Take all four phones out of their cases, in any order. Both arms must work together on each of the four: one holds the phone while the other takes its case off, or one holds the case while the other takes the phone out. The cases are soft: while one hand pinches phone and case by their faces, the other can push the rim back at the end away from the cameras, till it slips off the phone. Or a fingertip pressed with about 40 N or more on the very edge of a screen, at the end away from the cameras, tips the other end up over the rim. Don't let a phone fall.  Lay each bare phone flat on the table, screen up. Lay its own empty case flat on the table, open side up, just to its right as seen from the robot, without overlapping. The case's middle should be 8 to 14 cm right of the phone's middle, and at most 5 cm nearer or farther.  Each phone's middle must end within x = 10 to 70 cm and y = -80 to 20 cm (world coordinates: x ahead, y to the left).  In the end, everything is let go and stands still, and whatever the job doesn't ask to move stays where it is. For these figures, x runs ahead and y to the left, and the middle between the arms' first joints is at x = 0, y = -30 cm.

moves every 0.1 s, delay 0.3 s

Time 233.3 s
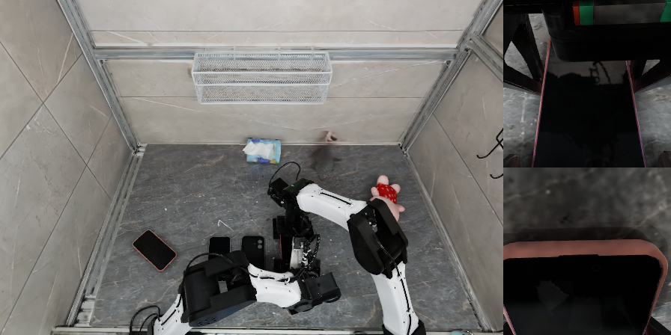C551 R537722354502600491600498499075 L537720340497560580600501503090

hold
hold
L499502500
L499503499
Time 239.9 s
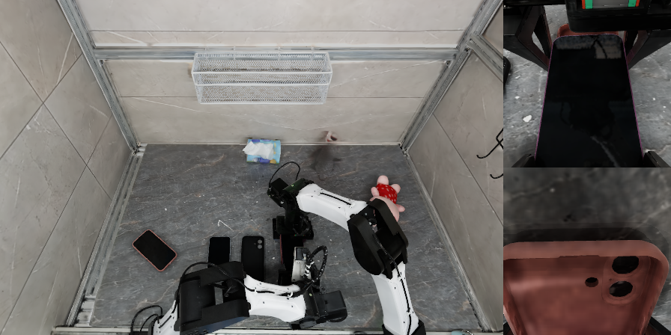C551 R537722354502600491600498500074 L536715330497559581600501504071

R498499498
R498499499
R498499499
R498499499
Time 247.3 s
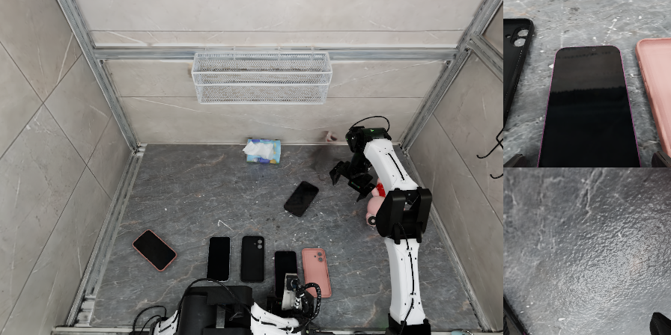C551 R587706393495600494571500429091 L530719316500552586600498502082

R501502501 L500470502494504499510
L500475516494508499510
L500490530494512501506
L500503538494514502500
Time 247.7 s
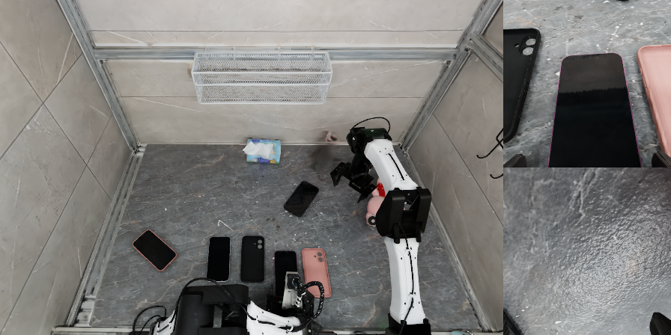C551 R588707393495600492570498429091 L530714316498551586600500502084

L508510538493517502500
L516508522493517499500
L522504522493518496500
L523502525493520495500
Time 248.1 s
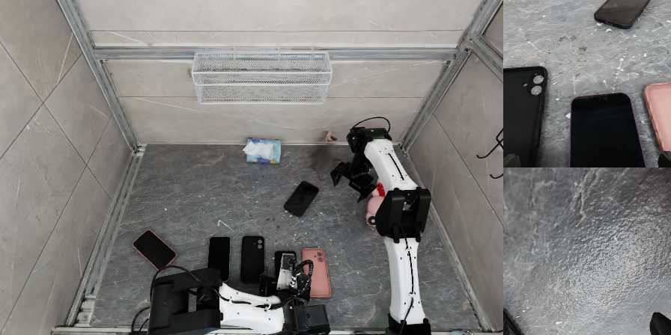C551 R588707393495600492570498429091 L526709327501551586600503497090

L522502533493521494500
L520501525494518494500
L524498523494520493500
L526499524495522493500
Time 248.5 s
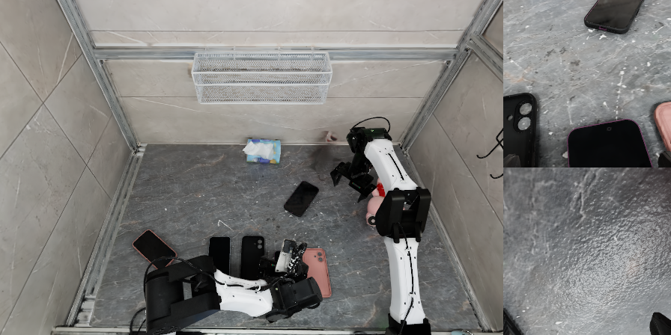C551 R588707393495600492570498429091 L527712338506554584599507488090

L526501529494523493500
L522502523495519494500
L526504522496521494500
L531501525496523493500
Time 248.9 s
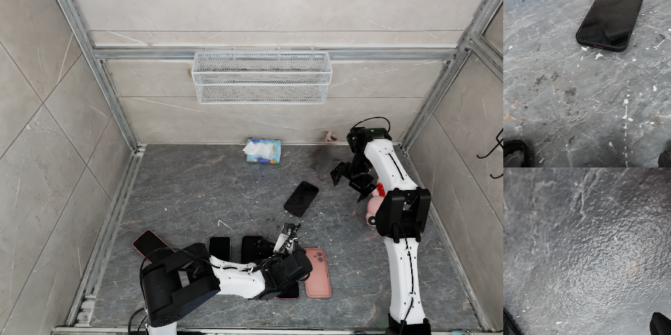C551 R588707393495600492570498429091 L528711350514557581597506478090

L533496532497523491500
L530492527498520490500
L531491521499520490500
L531492515499520491500
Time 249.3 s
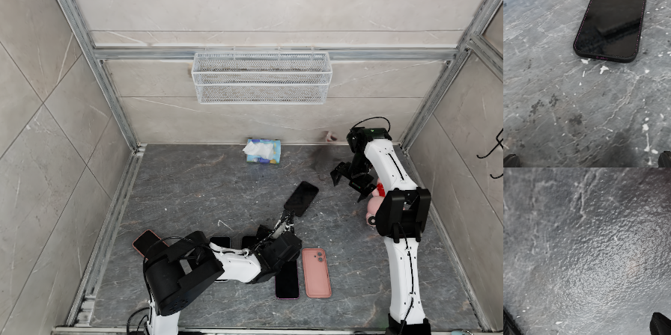C551 R588707393495600492570498429091 L527715360520561577595508469090

L531492515499519491500
L527491515499517491500
L526490511500515491500
L526490507500514491500
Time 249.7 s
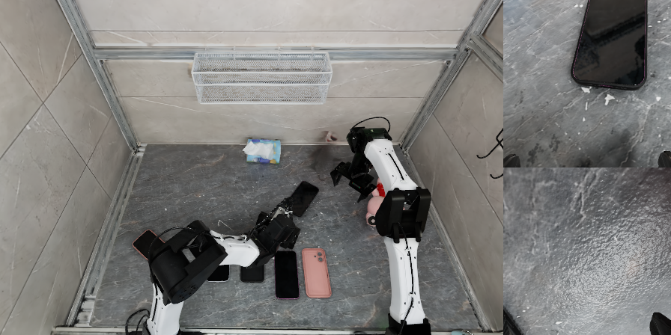C551 R588707393495600492570498429091 L529716369527563573591507460090

L525491505500513491500
L523490502500512491500
L522490503500511491500
L522490503500511491500
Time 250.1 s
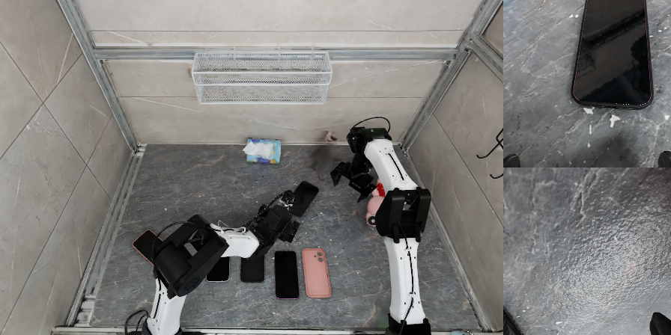C551 R588707393495600492570498429091 L530716374532563571589506454090

L522490505500511491500
L521491503500511491500
L521491500500510491500
L521491498500510491500
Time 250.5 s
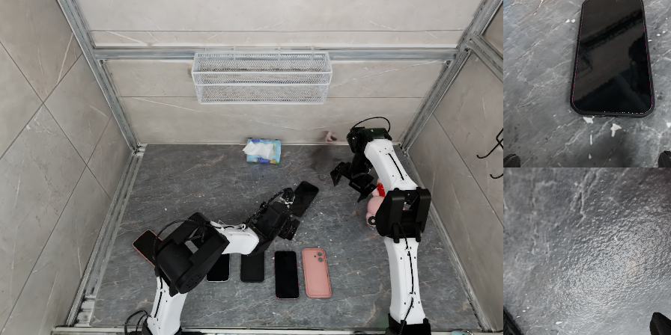C551 R588707393495600492570498429091 L531716377534563570587506452090

L521490497500509491500
L521489497500509491500
L521488498500508491500
L519489498500507492500
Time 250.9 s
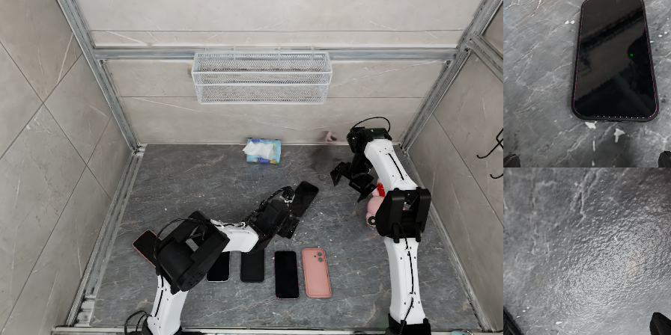C551 R588707393495600492570498429091 L531717378535564569587506450090

L515491498500506493500
L511495497500505495500
L506498497500503497500
L503500498
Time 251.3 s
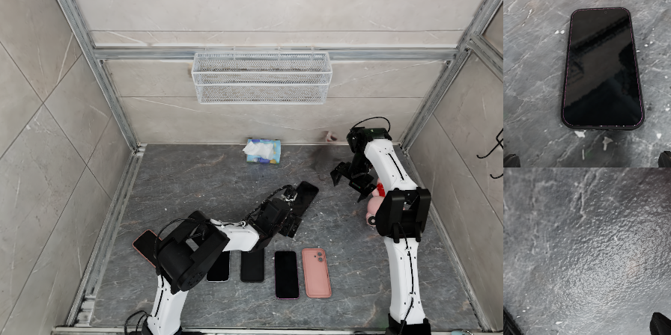C551 R588707393495600492570498429091 L534715378540562567585502447090

hold
L499503499
L498503499
L498503499
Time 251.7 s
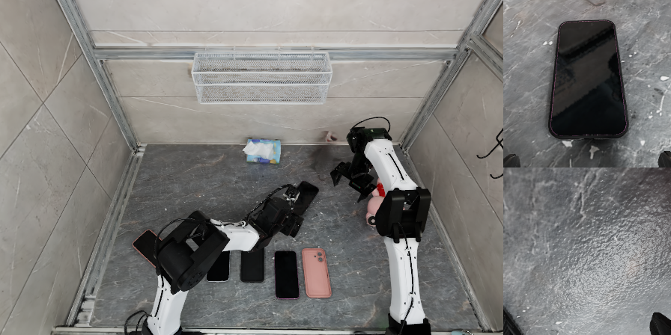C551 R588707393495600492570498429091 L536713377545560566583499445090

L498502499
L498502499
L498502499
L499502499
L499502499
L499502499
L499502498
L499502498
L499502499
L499502499
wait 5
L502503505
L504506510
L511510518
L517507526
L517498525502500497500
L512493520502500497500
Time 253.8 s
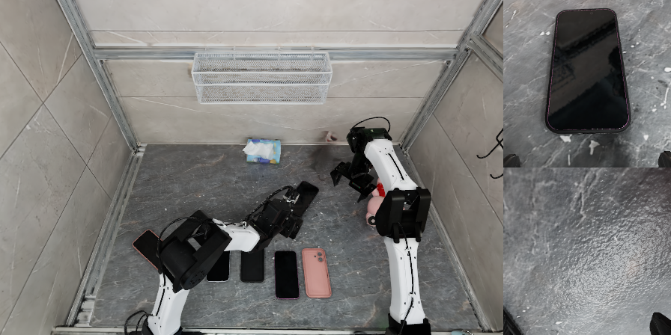C551 R588707393495600492570498429091 L536718377544562565583500444090

L509492515
L507492513
L505493510
L503493507
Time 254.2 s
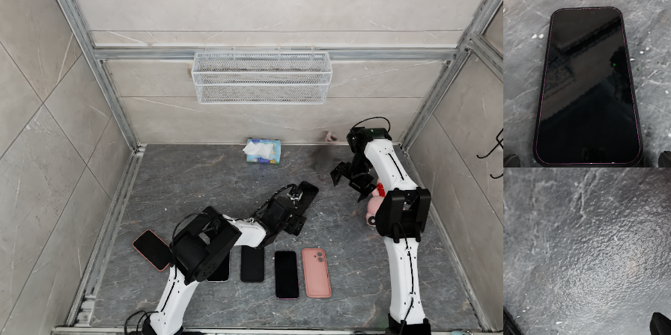C551 R588707393495600492570498429091 L540721382543562565583500445090

L503492507
L503492507
L503492507
L504496507
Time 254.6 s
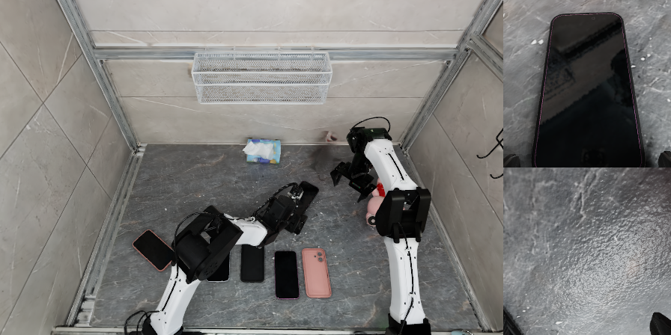C551 R588707393495600492570498429091 L540721383543562566584500445090

L504502506
L504510505
L503513504
L503511504500501501500
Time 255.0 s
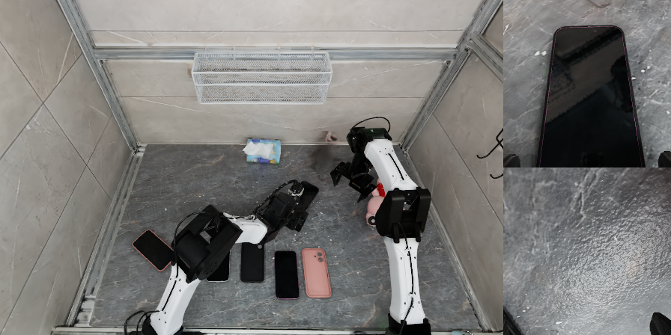C551 R588707393495600492570498429091 L541719385544560566584499445090

L503506505
L502507504
L501510502
L500512500499501501500
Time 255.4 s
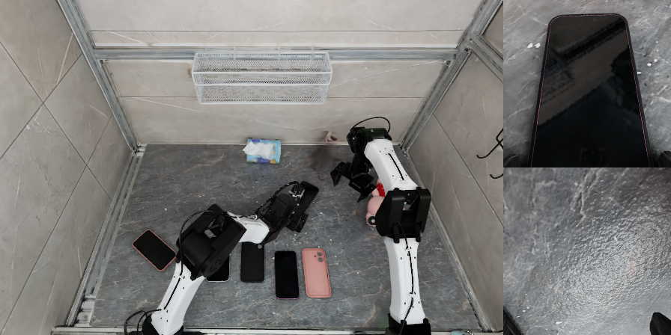C551 R588707393495600492570498429091 L542723386544562565583499445090

L499512499
L498513497498500502500
L497513497497500502500
L497513496497500502500
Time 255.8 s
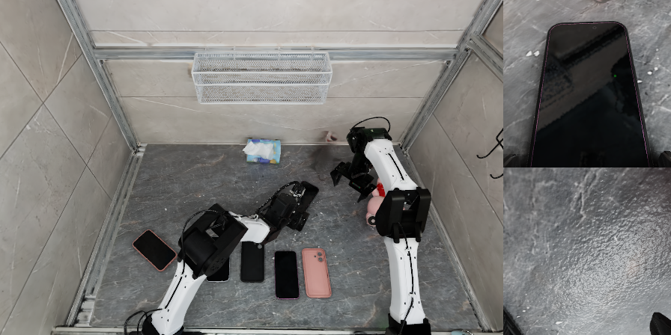C551 R588707393495600492570498429091 L543723388545560566583499445090

L497513496497500502500
L497513496497500502500
L497513496497500502500
L497513496497500502500
L497512496497500503500
L496512495497500503500
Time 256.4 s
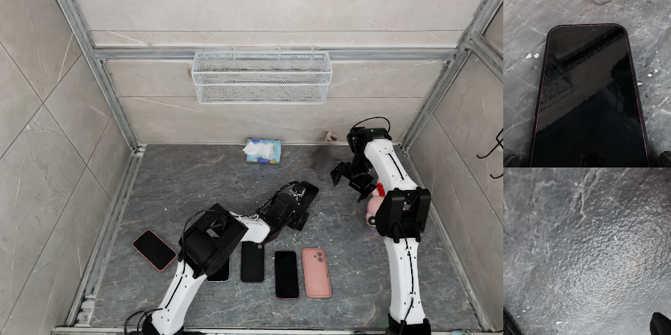C551 R588707393495600492570498429091 L543723388545559567583499444090

L496512495497500503500
L496512495497500503500
L496512495497500503467
L496512495497500503467
L496512495496500503480
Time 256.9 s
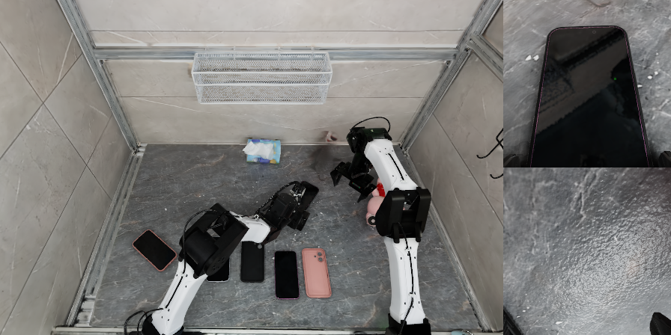C551 R588707393495600492570498429091 L544723388545559567583499444090

L496512494496500503483
L496512495496500503483
L496512495496500503483
L497504496497500502490
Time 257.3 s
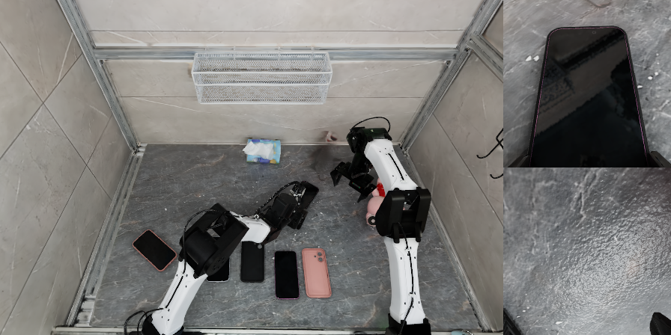C551 R588707393495600492570498429091 L544723388546558567583499445075

L498496497499500502490
L501482499500500500490
L503467501502500499490
L504460502503499498490
L507446504506499497490
L509433505509499495490
L511427507510499493490
L510429509511498492490
L516425499513496490490
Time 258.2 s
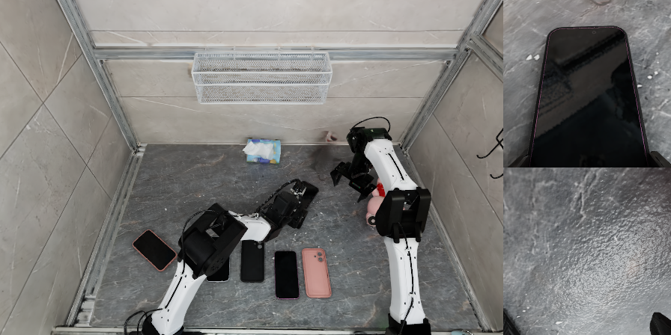C551 R588707393495600492570498429091 L543722388544561566583499445075

L517427500514496489490
L517428502514496489490
L515429507515497487490
L511430512515497487490
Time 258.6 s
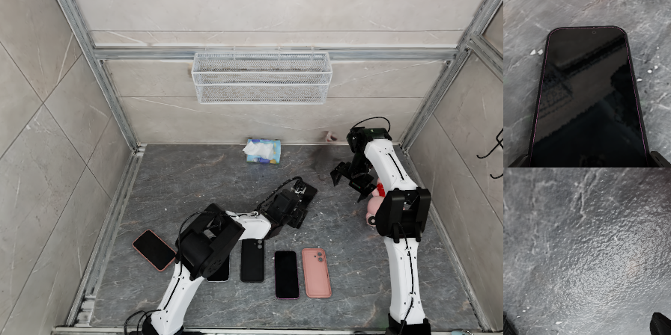C551 R588707393495600492570498429091 L543721386541565564584501445075

L511429513515497487490
L511430513515498487490
L515427501515495486490
L519443486513494487490
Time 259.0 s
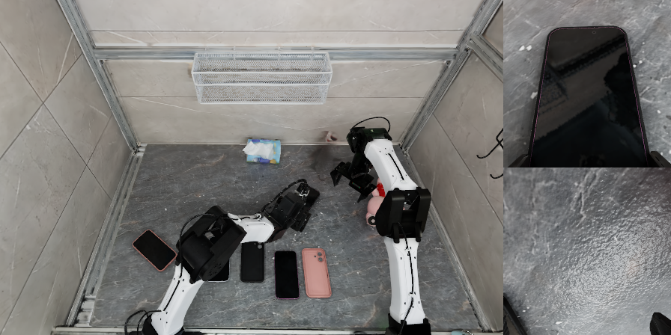C551 R588707393495600492570498429091 L544720384540565564584502446075

L522464472509493489490
L518484472505495492490
L510503484503495494490
L504509496504495494490
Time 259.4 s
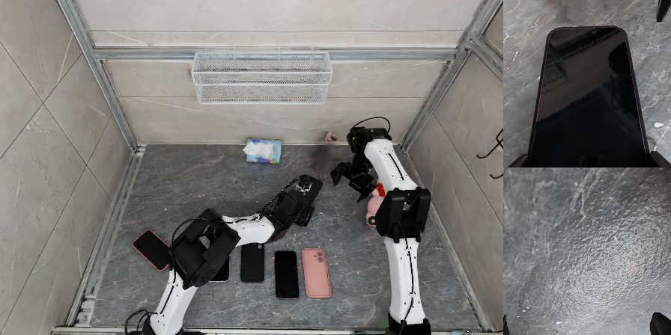C551 R588707393495600492570498429091 L547708382540557571586501450075

L500514504504495495490
L499523503502497496490
R491501497500498500500 L496534497498499500490
R482501495500496500500 L493539493496500502490
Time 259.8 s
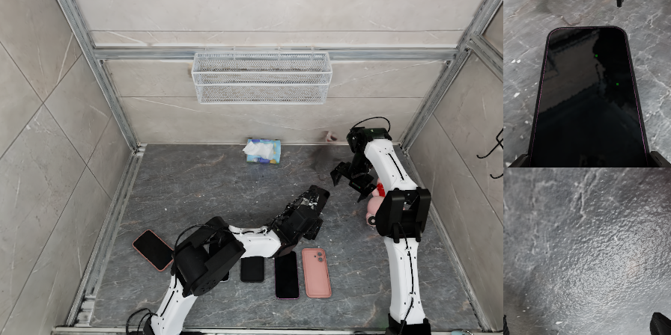C551 R588707393495600492570498429091 L550711374540557572587500451075

R470502492500493500500 L496531493497501501490
R459500490501490500500 L499522496498501500490
R453496489502488500500 L502515497499501499490
R455493490503489500500 L502514497
